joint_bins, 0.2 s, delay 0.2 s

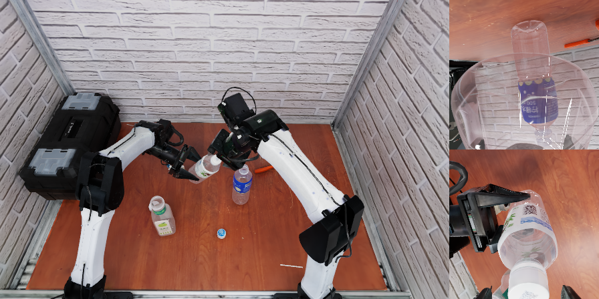R joints 34 104 114 -72 -10 62, 344 -39 275, 28 42 -87, -35 -79 -49, 52. L joints -16 135 114 -72 65 -77, 390 28 136, -28 -87 -41, 92 -36 13, 60. Camera -113 -48 891, 62 -1 -78, 0 -100 2

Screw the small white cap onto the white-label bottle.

140 112 130 127 149 128 144 106 102 109 146 83 139 146
